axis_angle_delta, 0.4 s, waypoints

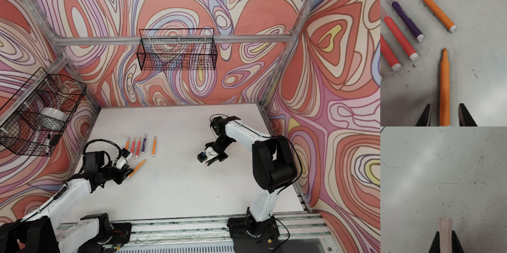R 260 -139 84, -27 41 -87, 82 57 2, 14. L 258 248 55, 52 -40 -75, -60 -80 1, 28. Camera -86 -45 792, 63 -2 -78, -4 -100 -1

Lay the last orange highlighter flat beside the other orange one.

right position: 4.4 3.0 -0.1; rotation: 0.57 -0.81 -0.15 20.5; gripper: 0.0
left position: 1.1 -1.0 -4.1; rotation: -0.10 0.85 -0.51 0.6; gripper: 2.8
